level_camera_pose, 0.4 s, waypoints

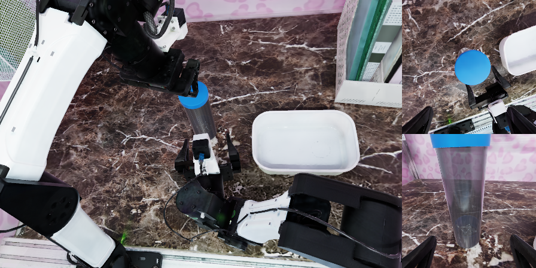R -87 628 285, -7 12 99, 100 0 7, 92. L -129 457 326, 18 98 12, 92 -12 -38, 91. Camera 710, -14 89 44, 99 16 0
R478657321493512599600500507092 L468614332518598512592488462091

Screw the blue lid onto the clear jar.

done
